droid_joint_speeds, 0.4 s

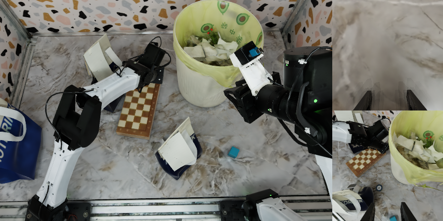R joints 14 64 89 -69 -15 -14, 251 -197 362, 61 43 -66, 57 -82 0, 34. L joints -34 143 113 -28 -14 -19, 524 12 23, 57 -8 -82, -17 -99 -2, 45. Camera -21 -40 843, 42 0 -91, -2 -100 -1

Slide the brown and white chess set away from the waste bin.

[0.00, 0.00, 0.00, 0.00, 0.00, 0.00, 0.63, -0.08, -0.33, -0.50, -0.03, 0.02, -0.10, 0.50]
